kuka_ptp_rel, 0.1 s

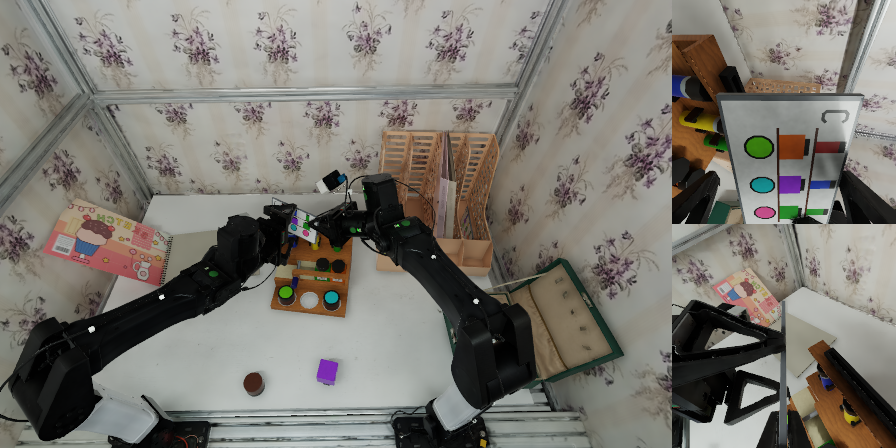R joints 21 92 79 -18 -40 -1, 375 -34 285, 37 84 -39, 81 -50 -31, 4. L joints -39 87 62 8 -9 -93, 389 23 264, 84 -47 -28, 25 -14 96, 88. Camera -127 -76 873, 65 -1 -76, -2 -100 0

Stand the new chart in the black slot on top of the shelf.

R: PTP_REL {A1 -0.09, A2 0.03, A3 0.10, A4 -0.89, A5 -1.81, A6 -2.02}
R: GRIP(0.0)
L: PTP_REL {A1 -0.25, A2 -1.57, A3 -1.00, A4 -1.29, A5 -0.36, A6 0.05}
L: GRIP(89.0)
